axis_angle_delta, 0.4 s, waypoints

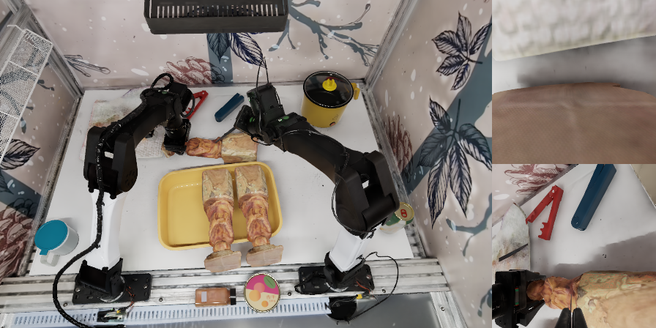R 431 -61 172, 62 41 -67, -12 -79 -60, 1. L 448 145 31, 8 -1 -100, 99 -13 8, 53. Camera -129 -45 883, 50 -3 -86, -4 -100 1

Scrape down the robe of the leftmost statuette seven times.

right position: -0.5 0.0 2.7; rotation: -0.70 0.71 -0.06 1.9; gripper: 0.0
left position: 0.0 0.0 0.0; rotation: -0.08 -0.94 -0.34 0.1; gripper: 1.2
